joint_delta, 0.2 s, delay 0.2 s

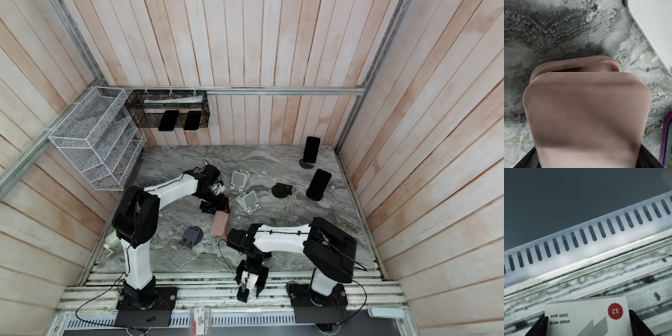R joints 64 94 51 -56 -35 -99, 11 -59 51, -59 14 -80, 32 94 -7, 55. L joints -27 115 82 -50 22 -20, 321 64 47, -8 -37 -93, -15 -91 38, 67. Camera -128 -63 888, 64 -1 -77, -2 -100 0

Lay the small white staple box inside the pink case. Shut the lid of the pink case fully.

R351478541641552796489 L611506407601822619495
